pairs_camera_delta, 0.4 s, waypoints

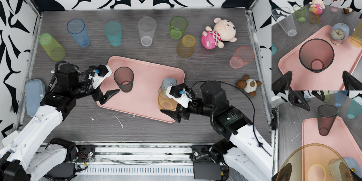R 120 38 728, -79 -12 60, 35 -90 27, 81. L -98 -36 769, 76 -25 60, 49 82 -28, 90. Camera 873, -3 -31 -95

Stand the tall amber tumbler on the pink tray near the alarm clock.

R: position x=+6 y=+9 z=+9 rotation rx=-0.3 ry=-1.1 rz=-1.3 grip=-6 | L: position x=+7 y=-6 z=-4 rotation rx=+1.2 ry=+0.9 rz=-0.2
